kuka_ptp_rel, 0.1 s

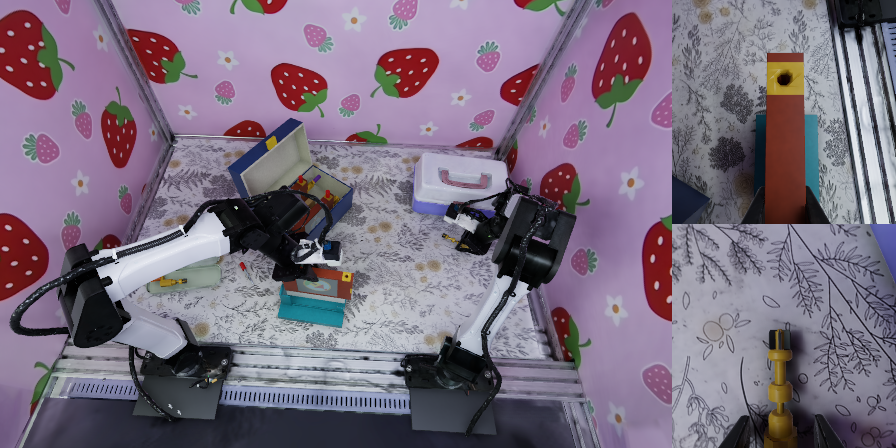R joints -24 115 72 -44 -23 -82, 357 -392 17, 20 33 -92, 85 -53 0, 39. L joints -50 80 68 -52 22 41, 158 13 187, -4 -55 -84, -99 11 -2, 20. Camera -194 -42 911, 56 1 -83, 4 -100 1

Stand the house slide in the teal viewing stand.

R: GRIP(37.7)
L: PTP_REL {A1 0.07, A2 0.01, A3 -1.14, A4 0.98, A5 0.06, A6 0.03}
L: GRIP(0.0)
